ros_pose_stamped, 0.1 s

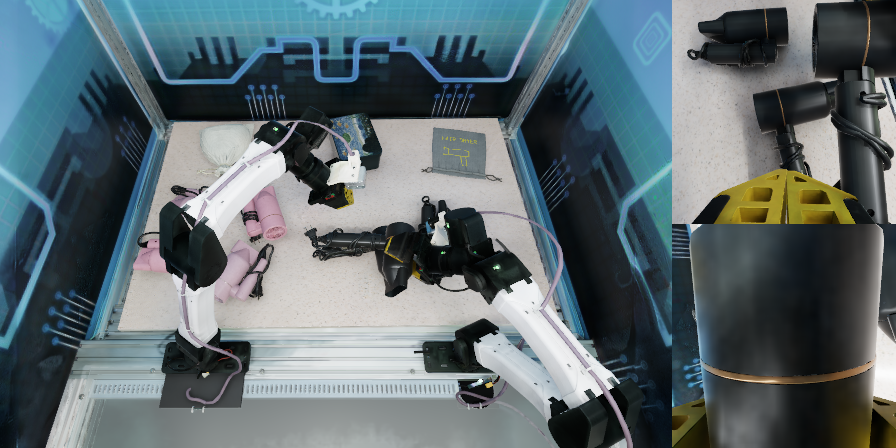R 179 -134 179, 34 70 -63, -19 -61 -77, 65. L 299 -27 224, -13 -65 -75, -99 15 4, 0. Camera -172 -1 943, 50 0 -87, 0 -100 0
right_pose: {position: {x: 0.1786, y: -0.1342, z: 0.1793}, orientation: {x: -0.890, y: 0.158, z: -0.116, w: 0.412}}
right_gripper: {position: 0.0651}
left_pose: {position: {x: 0.2986, y: -0.0267, z: 0.2238}, orientation: {x: 0.615, y: -0.704, z: 0.216, w: 0.282}}
left_gripper: {position: 0.0000}

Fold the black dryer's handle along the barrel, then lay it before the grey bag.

right_gripper: {position: 0.0245}
left_pose: {position: {x: 0.3034, y: -0.0229, z: 0.2134}, orientation: {x: 0.619, y: -0.704, z: 0.195, w: 0.289}}
